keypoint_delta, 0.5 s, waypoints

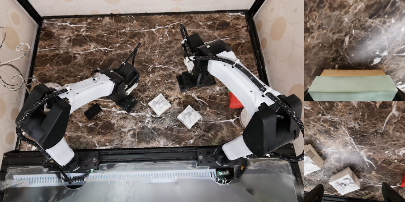R 155 686 277, 0 100 0, 97 0 25, 90. L -143 797 242, -1 100 -2, 82 -1 -57, 95. Camera 811, -1 95 30, 100 1 0

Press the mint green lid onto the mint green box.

R500500500495500499504500501 L498461503506501503498500507
